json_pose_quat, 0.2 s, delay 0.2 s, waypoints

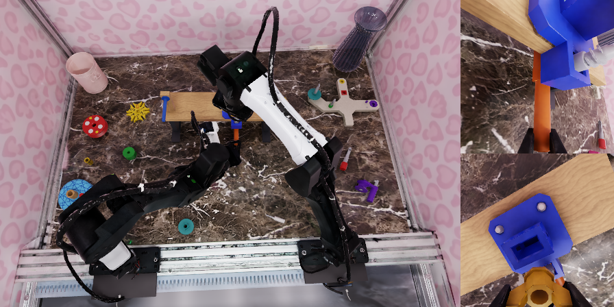R 398 -34 180, 26 -5 -96, -50 -86 -9, 51. L 326 -34 85, 70 -52 -49, -4 -71 70, 13. Camera 5 -2 879, 34 -1 -94, -4 -100 0
{"right": {"position": [0.398, -0.034, 0.180], "rotation": [0.012, -0.956, 0.261, -0.132], "gripper": 0.051}, "left": {"position": [0.326, -0.034, 0.085], "rotation": [0.356, 0.853, 0.127, 0.359], "gripper": 0.013}}

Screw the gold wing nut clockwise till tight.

{"right": {"position": [0.392, -0.038, 0.151], "rotation": [-0.034, -0.930, 0.346, -0.116], "gripper": 0.037}, "left": {"position": [0.327, -0.033, 0.085], "rotation": [0.358, 0.852, 0.130, 0.361], "gripper": 0.000}}
